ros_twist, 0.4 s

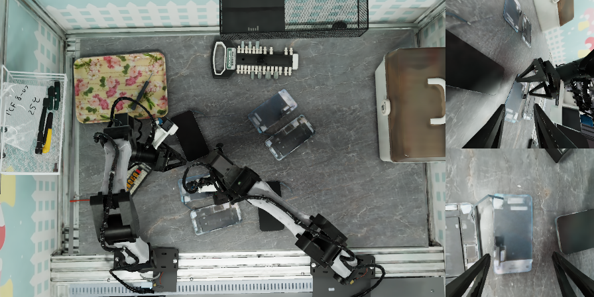R 249 108 43, -3 42 -91, 97 24 8, 92. L 311 210 98, -9 -85 -52, -43 -44 79, 43. Camera 218 79 1457, 9 0 -100, 3 -100 0

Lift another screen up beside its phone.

right_twist: {linear: {x: 0.000, y: -0.001, z: 0.001}, angular: {x: 0.01, y: 0.00, z: 0.00}}
right_gripper: {position: 0.093}
left_twist: {linear: {x: 0.000, y: 0.000, z: 0.000}, angular: {x: 0.00, y: 0.01, z: -0.01}}
left_gripper: {position: 0.044}
